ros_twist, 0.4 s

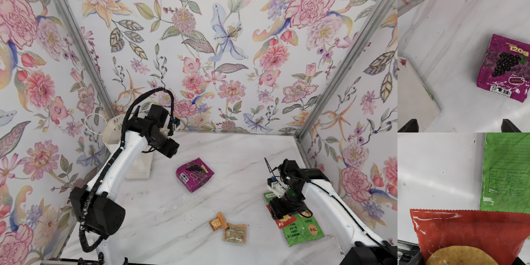R 223 -290 114, -9 -2 -100, 33 -95 -1, 67. L 431 180 236, 42 -14 -90, -49 -86 -9, 79. Camera -44 23 834, 69 3 -72, 5 -100 0

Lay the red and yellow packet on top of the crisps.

right_twist: {linear: {x: 0.054, y: -0.103, z: -0.012}, angular: {x: 0.02, y: -0.05, z: -0.01}}
right_gripper: {position: 0.065}
left_twist: {linear: {x: -0.006, y: -0.074, z: -0.087}, angular: {x: 0.06, y: 0.18, z: -0.29}}
left_gripper: {position: 0.080}
